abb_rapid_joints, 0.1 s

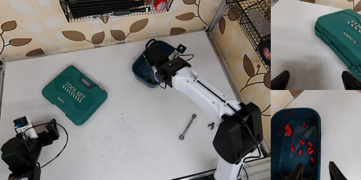R joints 20 119 98 -48 33 62, 477 -228 117, 48 -40 -78, -73 -68 -10, 46. L joints 9 88 21 32 10 -3, 361 332 53, 85 -5 -53, 4 -99 16, 94. Camera 136 -1 774, 39 -9 -92, -21 -98 1
T_ROB_R: MoveAbsJ [19.6,118.6,97.9,-47.9,33.2,62.1], vmax, fine, tool0;
T_ROB_R: g_MoveTo 46.0;
T_ROB_L: MoveAbsJ [9.0,87.5,20.8,32.3,10.1,-3.2], vmax, fine, tool0;
T_ROB_L: g_MoveTo 93.8;

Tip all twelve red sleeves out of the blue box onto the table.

T_ROB_R: MoveAbsJ [19.6,119.2,97.8,-48.0,34.8,62.6], vmax, fine, tool0;
T_ROB_R: g_MoveTo 45.8;
